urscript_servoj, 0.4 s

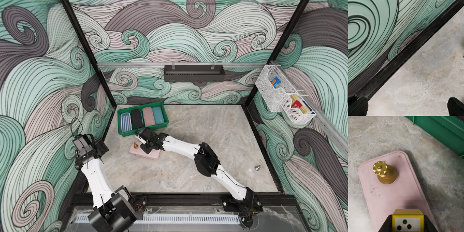R joints 60 146 129 -36 3 4, 318 244 70, 34 49 -80, 83 -56 1, 29. L joints 40 56 47 -39 -4 -4, 211 496 186, 46 48 -75, 71 -70 -1, 93. Camera -128 50 895, 65 1 -76, 1 -100 -1
servoj([1.0456, 2.5399, 2.2491, -0.6349, 0.0545, 0.0627]) # right
rq_move(177) # right
servoj([0.7004, 0.9844, 0.8124, -0.6785, -0.0649, -0.0676]) # left
rq_move(3) # left

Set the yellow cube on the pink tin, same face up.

servoj([1.0574, 2.5427, 2.2287, -0.5837, 0.0452, 0.0597]) # right
rq_move(255) # right
rq_move(0) # left
